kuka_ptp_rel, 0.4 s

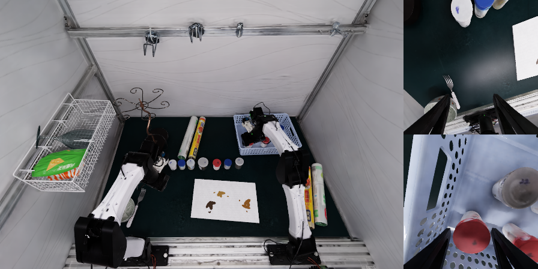R joints 9 142 131 -64 -3 -11, 533 -205 54, 24 9 -97, 35 -94 0, 68. L joints -8 80 67 -68 2 16, 258 263 132, 12 -5 -99, -42 -91 0, 75. Camera -83 62 905, 62 0 -78, -1 -100 -1

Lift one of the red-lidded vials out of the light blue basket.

R: PTP_REL {A1 -0.03, A2 -0.25, A3 -0.20, A4 0.07, A5 -0.05, A6 -0.01}
R: GRIP(44.7)
L: PTP_REL {A1 0.13, A2 -0.11, A3 -0.11, A4 -0.08, A5 -0.01, A6 0.19}
L: GRIP(75.0)
